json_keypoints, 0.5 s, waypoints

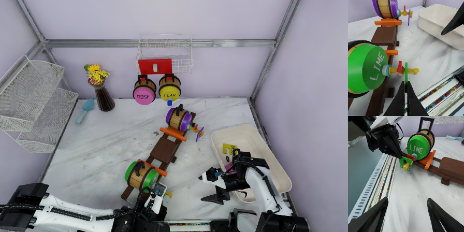R 126 -172 137, 0 87 -50, 100 0 0, 74. L 92 -6 124, 72 -35 -59, -46 -89 -2, 5. Camera -126 -55 884, 64 -1 -77, -2 -100 0
{"right": {"points": [126.2, -275.6, 197.2, 78.8, -171.6, 137.5, 172.7, -171.6, 137.0]}, "left": {"points": [4.8, 36.6, 195.0, 86.0, -16.9, 123.6, 97.1, 4.9, 124.1]}}

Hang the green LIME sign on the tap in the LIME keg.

{"right": {"points": [127.0, -274.8, 197.6, 78.3, -171.5, 137.6, 173.2, -170.8, 136.7]}, "left": {"points": [17.9, 24.6, 193.2, 98.6, -29.0, 121.7, 108.0, -11.3, 122.0]}}
